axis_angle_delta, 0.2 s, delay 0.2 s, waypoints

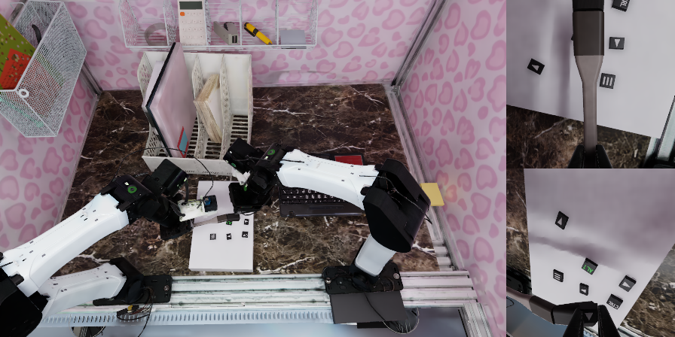R 175 14 113, -10 41 -91, 17 -89 -42, 12. L 138 145 114, 5 -29 -96, -98 -18 1, 10. Camera -137 -27 875, 50 0 -87, -4 -100 -2

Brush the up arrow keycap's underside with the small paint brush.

right position: 1.7 -2.7 0.0; rotation: -0.82 -0.32 0.47 0.3; gripper: 0.7
left position: -0.7 2.6 -1.5; rotation: 0.59 0.35 0.73 1.8; gripper: 0.0
